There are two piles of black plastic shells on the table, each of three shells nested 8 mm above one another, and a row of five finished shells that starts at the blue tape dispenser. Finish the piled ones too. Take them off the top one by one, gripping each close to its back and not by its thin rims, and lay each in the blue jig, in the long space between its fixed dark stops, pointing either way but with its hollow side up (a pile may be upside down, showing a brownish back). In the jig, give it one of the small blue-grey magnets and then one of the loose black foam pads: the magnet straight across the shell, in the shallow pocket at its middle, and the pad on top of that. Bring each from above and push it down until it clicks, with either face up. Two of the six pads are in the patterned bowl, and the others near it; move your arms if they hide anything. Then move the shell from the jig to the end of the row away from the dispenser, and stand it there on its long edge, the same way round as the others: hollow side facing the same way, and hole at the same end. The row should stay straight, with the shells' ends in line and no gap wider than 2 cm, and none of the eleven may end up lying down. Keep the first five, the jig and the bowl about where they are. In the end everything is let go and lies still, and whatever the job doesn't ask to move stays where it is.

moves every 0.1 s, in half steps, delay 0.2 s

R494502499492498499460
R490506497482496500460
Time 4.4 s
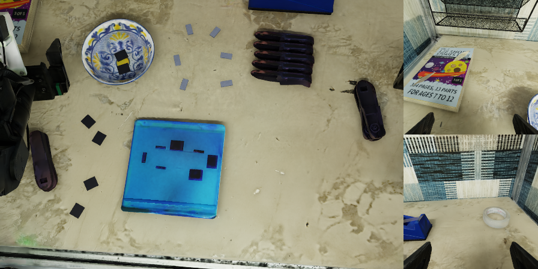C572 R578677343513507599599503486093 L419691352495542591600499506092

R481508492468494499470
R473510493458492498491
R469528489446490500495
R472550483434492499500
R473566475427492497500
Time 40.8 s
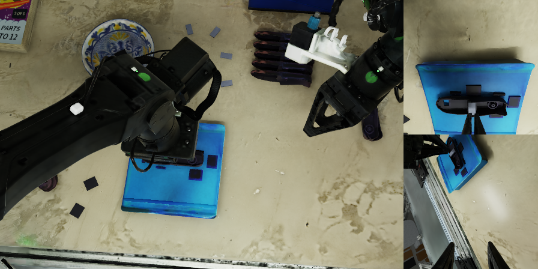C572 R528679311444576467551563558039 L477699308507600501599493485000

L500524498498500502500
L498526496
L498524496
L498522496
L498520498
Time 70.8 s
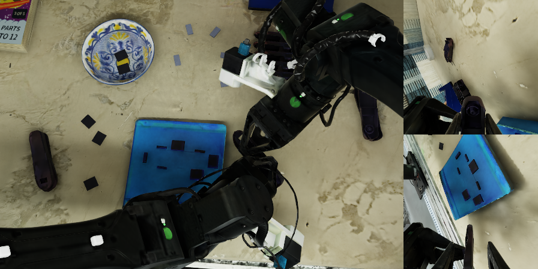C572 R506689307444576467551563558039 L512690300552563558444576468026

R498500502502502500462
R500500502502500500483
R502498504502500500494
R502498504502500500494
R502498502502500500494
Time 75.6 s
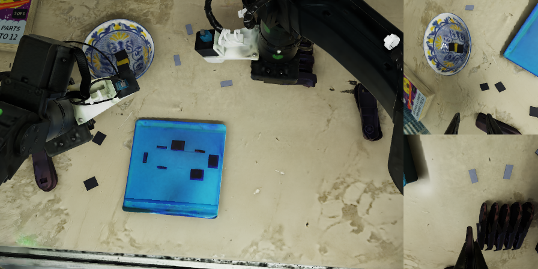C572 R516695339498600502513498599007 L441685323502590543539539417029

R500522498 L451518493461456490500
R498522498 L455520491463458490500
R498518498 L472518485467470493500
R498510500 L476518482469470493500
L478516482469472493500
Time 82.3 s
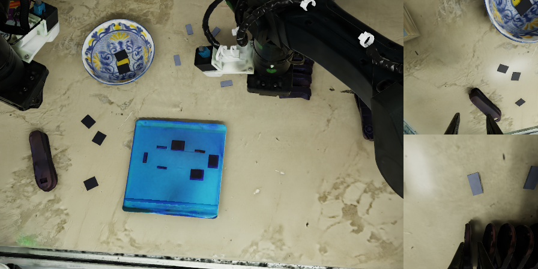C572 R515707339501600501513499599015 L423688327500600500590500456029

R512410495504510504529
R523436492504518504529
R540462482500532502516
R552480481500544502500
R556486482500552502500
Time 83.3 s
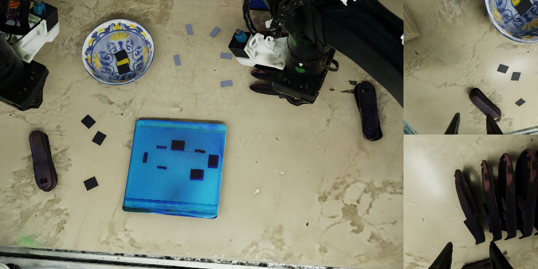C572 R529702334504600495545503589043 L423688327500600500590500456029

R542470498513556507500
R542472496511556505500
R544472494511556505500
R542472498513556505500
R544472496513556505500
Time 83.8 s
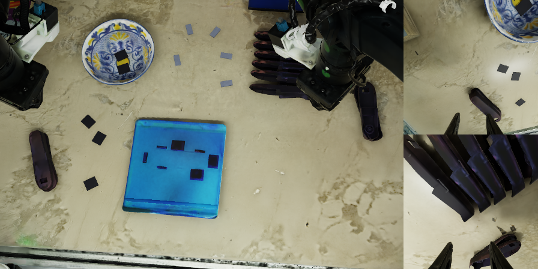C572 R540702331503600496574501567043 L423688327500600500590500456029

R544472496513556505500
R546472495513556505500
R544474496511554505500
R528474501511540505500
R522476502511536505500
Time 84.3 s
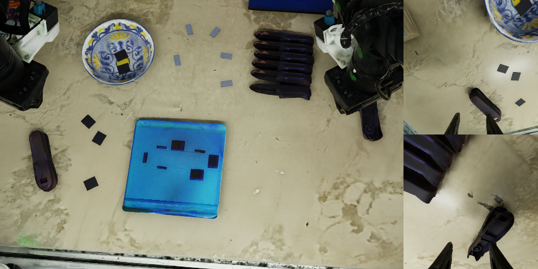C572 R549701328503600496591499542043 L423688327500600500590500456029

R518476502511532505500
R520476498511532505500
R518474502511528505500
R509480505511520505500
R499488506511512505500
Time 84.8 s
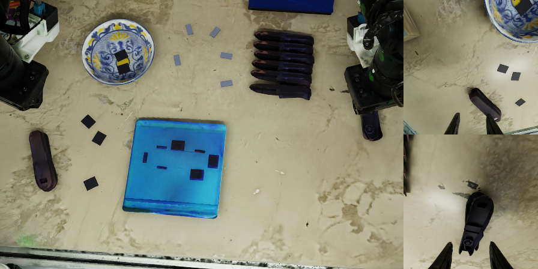C572 R556702327502600496598499522043 L423688327500600500590500456029

R495494507510506503500
R495496507510504503500
R495490511510504503500
R495486511510504503500
R495484511508502503500
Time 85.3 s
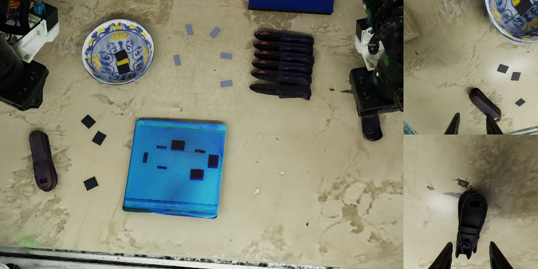C572 R557704326502600497599499517043 L423688327500600500590500456029

R495484509508502503500
R497484506506502503500
R495484507506502503500
R494484505506502503500
R496484504506502503500
R498488504
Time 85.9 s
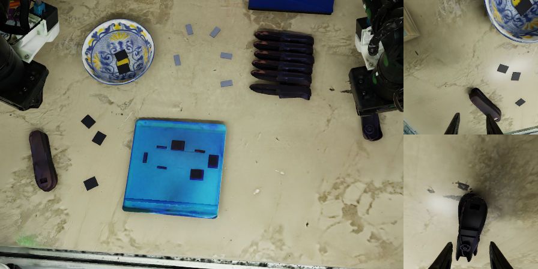C572 R557703327502600498599499516043 L423688327500600500590500456029

R498494502
hold
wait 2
R500508500498510500500
R498514500498520500500
R498518502498528500500
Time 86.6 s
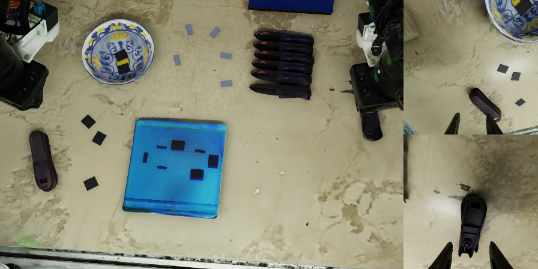C572 R556701327500600501599500515043 L423688327500600500590500456029

R498524502498534498500
R500528502498526498500
R500532500496516498500
R502536500496508498500
R502534500496504498500
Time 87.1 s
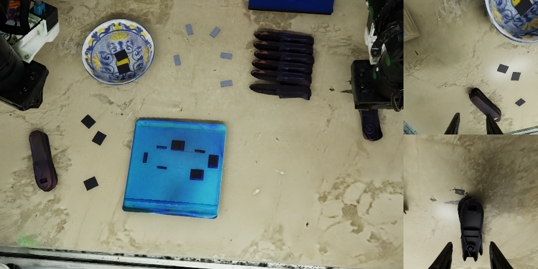C572 R556703328500600502600500499043 L423688327500600500590500456029

R502534500
R502532500
R502530500
R502526498
R502522498
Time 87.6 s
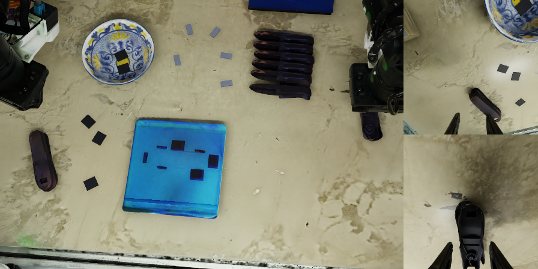C572 R556706328500600502600501497043 L423688327500600500590500456029

R502518498
R502518496494500499500
R502518496494500499500
R502518496494500497500
R500514498
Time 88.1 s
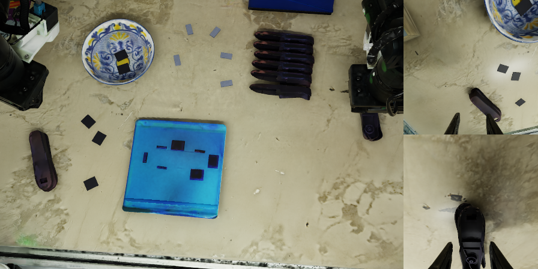C572 R556707328499600503600501497043 L423688327500600500590500456029

R500506500
hold
R502498504
R500498504
R500498502
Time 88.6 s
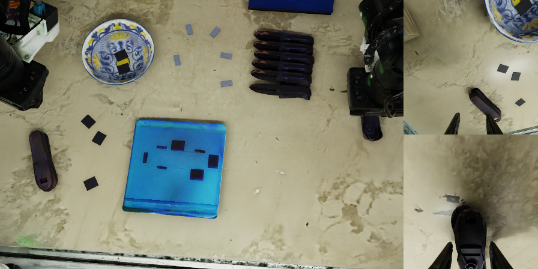C572 R556709328500600500600500497043 L423688327500600500590500456029

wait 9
R500498500500500500460
R500498500500500500460
R500500500500500500474
R500500500500500500474
R500500500500500500474
R498476504504500502490
R497454510506500501490
R497438508506500501490
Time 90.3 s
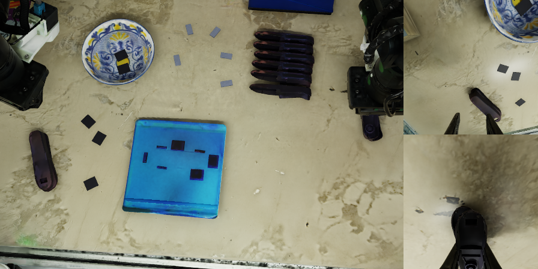C572 R556709328500600500600500497027 L423688327500600500590500456028

R498430504506500501490
R483444490502490502490
R466462477498480500490
R441476470496468498490
R426480465496458498490
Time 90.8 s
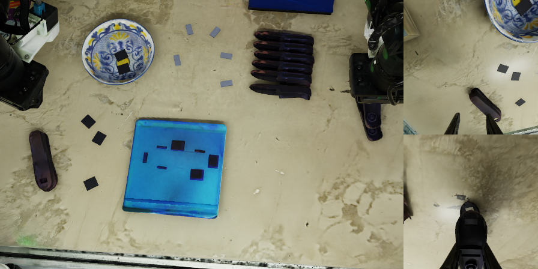C572 R553701329500600502600500499027 L423688327500600500590500456028

R445482477498466500490
R446488479498464498490
R441494478498462498490
R456496482498470498490
R441500478496464498490
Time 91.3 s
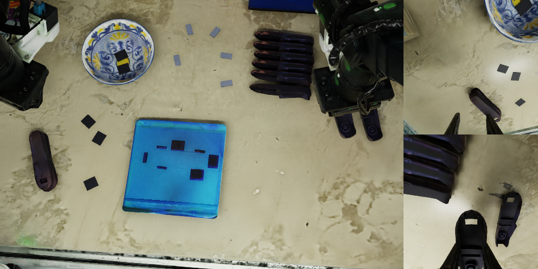C572 R541698325501600500598499521027 L423688327500600500590500456028

R439500478496460496490
R452500485496468498490
R444500482496462498490
R440498480496460496490
R452500485496468496490
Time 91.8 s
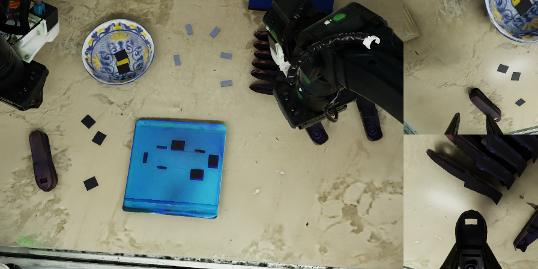C572 R528698321501600500590499543027 L423688327500600500590500456028

R444500480496462498490
R441500476494460497490
R456500482496468496490
R444502480496462496490
R441502476496458496490
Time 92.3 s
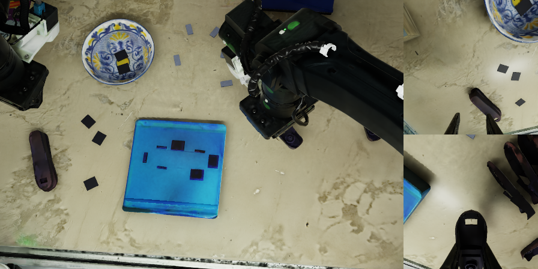C572 R515697319502600500578498562027 L423688327500600500590500456028

R454502483496466496490
R446502479496462496490
R443502478493460495490
R456502484496468496490
R447504477495462494490
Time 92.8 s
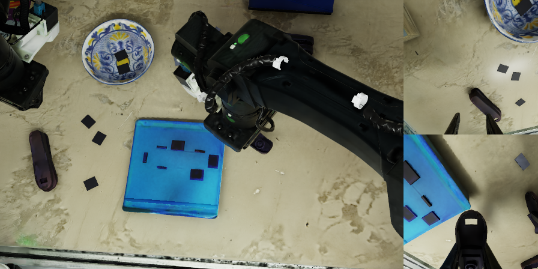C572 R503696315503600500562498578027 L423688327500600500590500456028

R447504473493458495490
R456504482495466494490
R449506477493462495490
R453504475493460493490
R458504482495466494490
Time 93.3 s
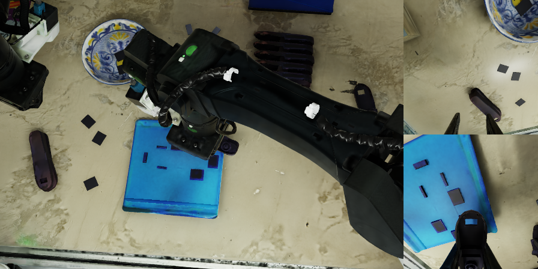C572 R490696312503600501543498590027 L423688327500600500590500456028

R464506478493466495490
R474506479493470493490
R474506485495472492490
R478508484495476492490
R486508483493480493490
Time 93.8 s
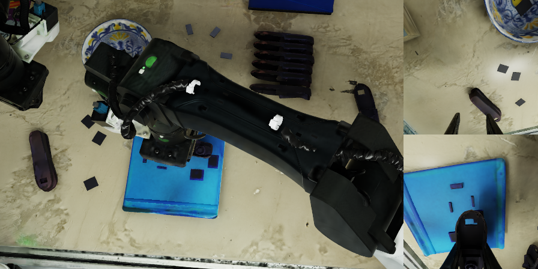C572 R479696310504600501525498597027 L423688327500600500590500456028

R495508488493484493490
R503514492495490494490
R507520493495492494490
R509526493495494494490
R509530493496496496490
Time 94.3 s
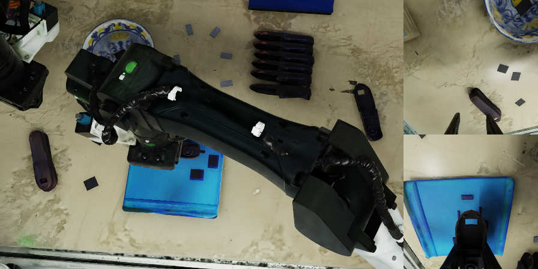C572 R475696309505600501516498599027 L423688327500600500590500456028

R508530495496496496490
R504522496
R500512498
R502510498
R502510498
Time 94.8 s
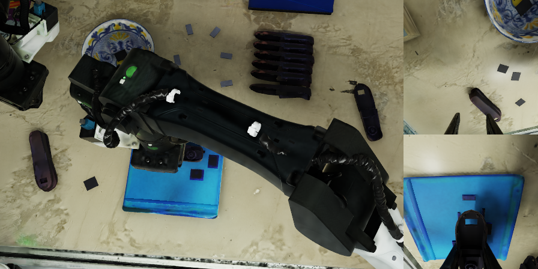C572 R476699308507600500515499599027 L423688327500600500590500456028

R504510498
R504510496
R504510498
R504508498
R502504500
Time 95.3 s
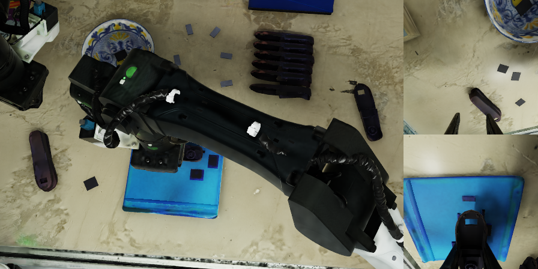C572 R476699308507600500514499599027 L423688327500600500590500456028

R502504500
hold
hold
hold
hold
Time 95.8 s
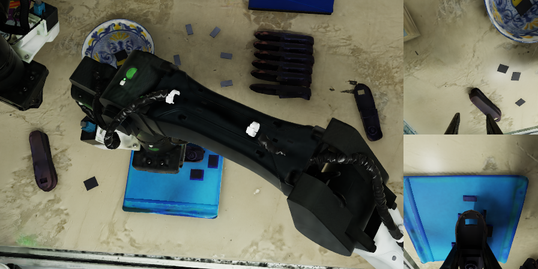C572 R477700308507600500513499599027 L423688327500600500590500456028

R500510500
R500518500
R500522500
R498520500
R496514502
R496512502
R496512502
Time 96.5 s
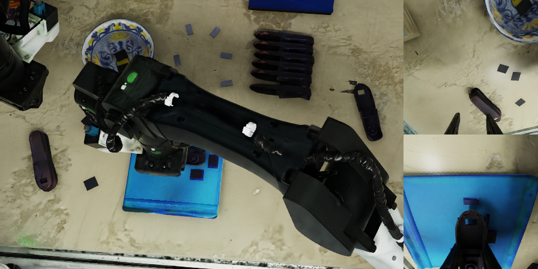C572 R477703308508600499513500599027 L423688327500600500590500456028

R498512500
R498510500
R496506502
R496502502
R496500502
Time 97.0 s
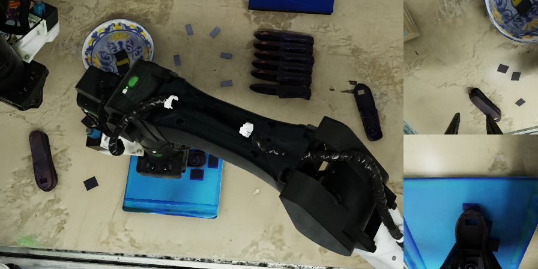C572 R477706307508600499513500599027 L423688327500600500590500456028

R496500502
R496500502
R496500502
R496500502
R496500502
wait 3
R498500500500502500514
hold
hold
R502498500500500498490
R502496498500500498490
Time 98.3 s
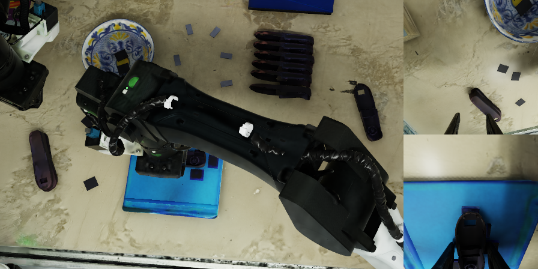C572 R477706308507600500513499599039 L423688327500600500590500456028

R502496498500500498494
R502496498
R504496498
R504498498
R506498503
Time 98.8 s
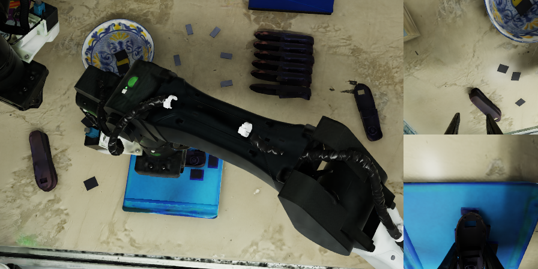C572 R476706308507600500513499599030 L423688327500600500590500456028

R507496509
R505496510
R505498508
R504500504
R502502504
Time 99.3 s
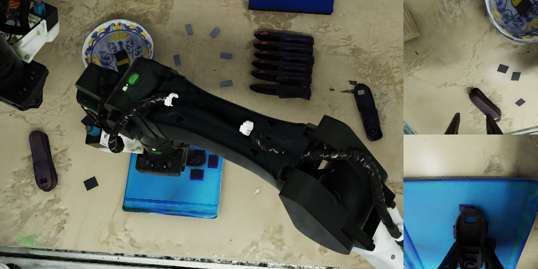C572 R477705309507600500513499599030 L423688327500600500590500456028

R504502504
R504502504
R502502504
R502502502
R502502502
R502502502
R502502502
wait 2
R502502502500502500513
R502502502500502500513
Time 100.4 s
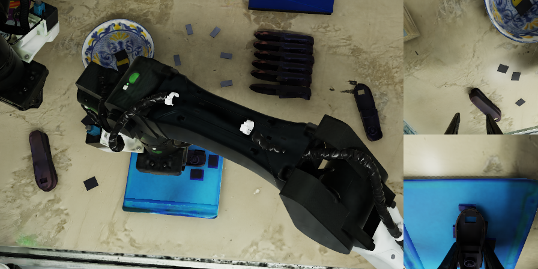C572 R477705309507600499513500599030 L423688327500600500590500456028

R502502500500502500508
R498500496
R496498496
R496498496
R492472501502500504500
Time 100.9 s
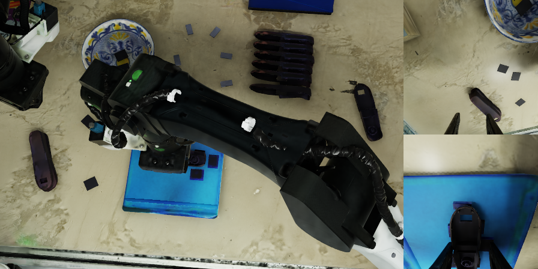C572 R478706309508600499514500599042 L423688327500600500590500456028

R490446501503500506500
R488432501503500506500 L523500510502492500500
R490426499503500506500 L544500522502484500500
R512448495496504504496 L568500533502476498500
R531468491492508503500 L585498544502472498500
R541476492488510505500 L585498542502466498500
R548462495487516515500 L584496540502464498500
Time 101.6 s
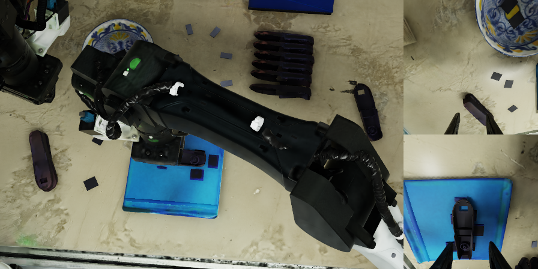C572 R477699310506600500514499599041 L429688330500600500592501460028

R549450503489520525500 L582498536500462498500
R549444503487522529500 L582498536500460498500
R543446504487522531500 L582498534500460498500
R538452500485520532500 L582500532498460498500
R538458496485520532500 L581500530498462498500
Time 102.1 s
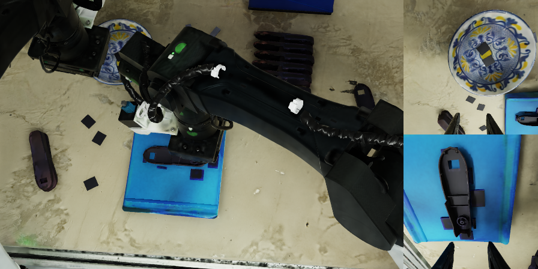C572 R491698310503599490525509596039 L446688339501600503597500477028

R536454494485518532500 L581500530498462498500
R536450496485518532500 L583500528498462498500
R534446499485518534500 L581500528496462498500
R536448496485518534500 L581504528496462498500
R538448494485518532500 L579508526496462498500
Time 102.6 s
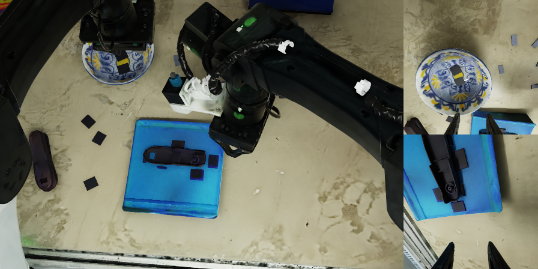C572 R504694311488597479540524589039 L465687349502600505600498499028

R536448494485516532500 L576510520494464501500
R544446494483520534500 L549518507492472503500
R551444491482522536500 L523522494490482505500
R537450486485516530500 L500520482488488505500
R529450485485514528500 L499516488492494505500
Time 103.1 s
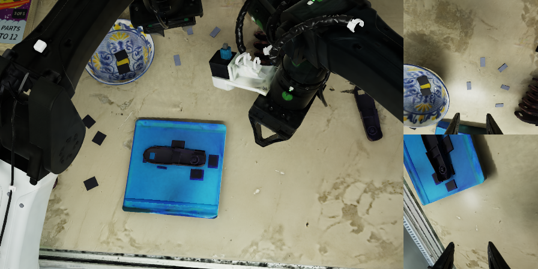C572 R514690313473592474549537579039 L479689355504600506599496515028

R522454482485510528500 L499514492494496505500
R524456479485512528500 L501516494494498503500
R522458482488510523500 L502516496494498503500
R514456484490510523500 L502514496
R508458483492508521500 L502510496
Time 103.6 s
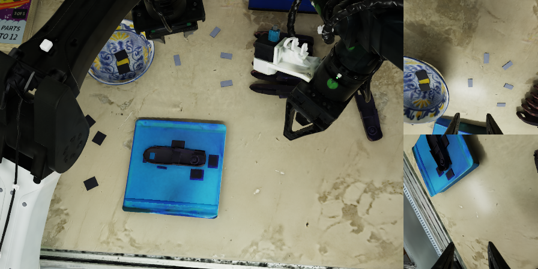C572 R523687313459586469554550568039 L478690354502600503598498518028

R506460483492506521500 L502508496
R506462483492506519500 L502508496
R507462485492508519500 L502508496
R507462485492508519500 L502508496
R504464483494506517500 L502508498
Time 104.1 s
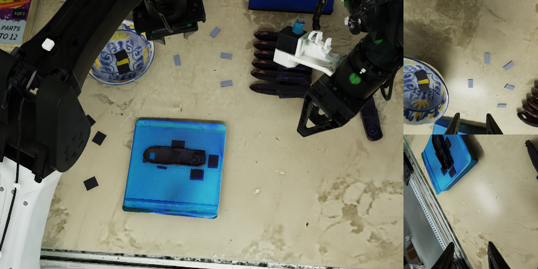C572 R527685313452581468554557562039 L478691354502600502598498518028

R498464484495504515500 L502504498
R494466484499502514500
R492468485499500512500
R493470487501500512500
R493470489501500510500
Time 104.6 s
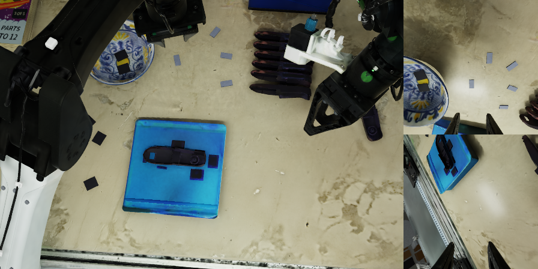C572 R529684313448578467554561558039 L478692353501600501598499519028

R491470489501500510500
R493474489501500508500
R495482492501500506500
R498492496
hold
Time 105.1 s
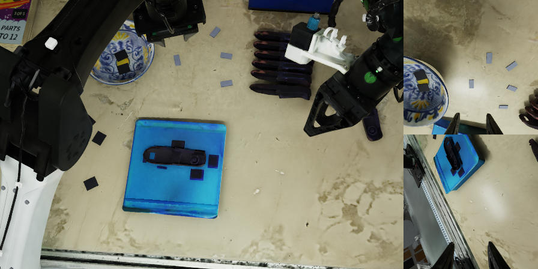C572 R528680312445577467552562558039 L478692353501600501598499519028

hold
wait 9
L500528502
L498554502
L498560502500500502500
L500556504
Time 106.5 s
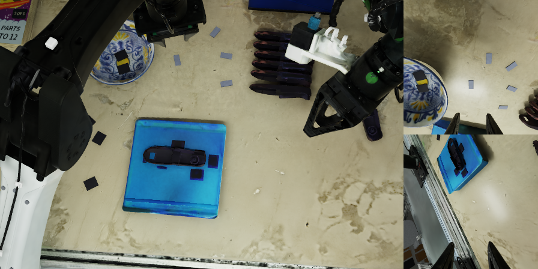C572 R528679311444576467551563558039 L478694353501600500598499519028

L505542514508500497500
L501546510
L501538510
L501532510
L501528508
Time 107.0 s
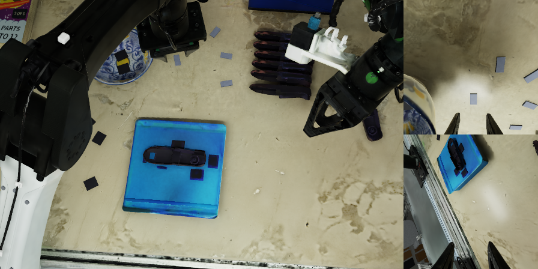C572 R528679311444576467551563558039 L478705352500600499598501519028

L498528504
L498526502
L498522502
L496524500
L496528498
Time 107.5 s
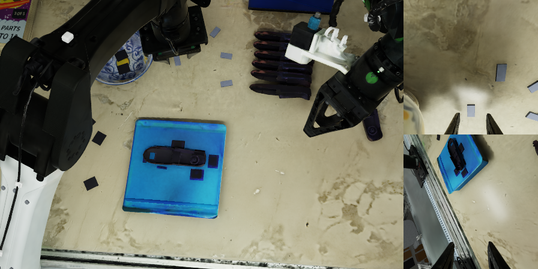C572 R528679311444576467551563558039 L478708354501600501598499519028

L494528497
L496522498
L496518498
L494518497
L494518497
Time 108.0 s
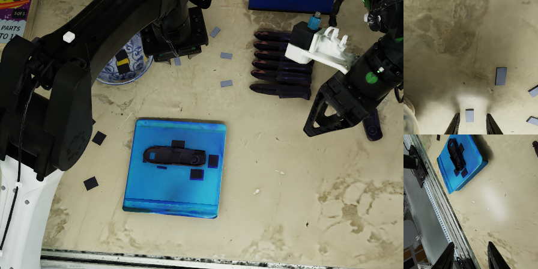C572 R528679311444576467551563558039 L479710354501600502598498519028

L494518497
L494516497
L496514496
L496510498
L496508500
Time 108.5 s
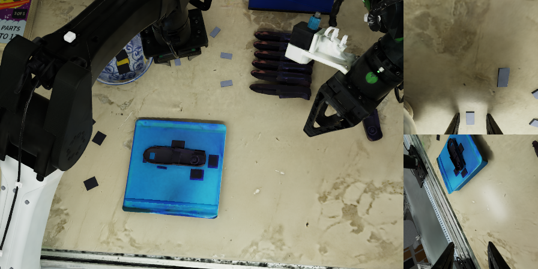C572 R528679311444576467551563558039 L479711354501600501598498519028

L496506500
L496504500
L496504500
L498504500
L496504500
L498504500
L498504500
L498504500
L498504500498498502472
L498504500498500502472
L502504500498500500490
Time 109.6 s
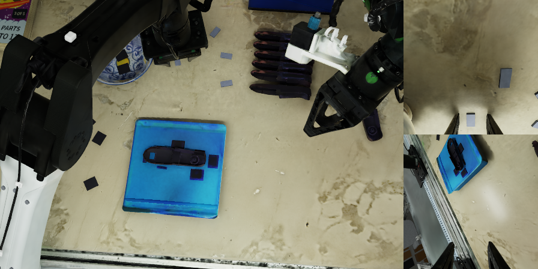C572 R528680311444576467551563558039 L478711353501600501598499519019

L504504502500500498492
L504504502500500498492
L504502502500500498492
L506462503502500498492
L509422507506500495492
L508386503506500495492
L506358497506500495492
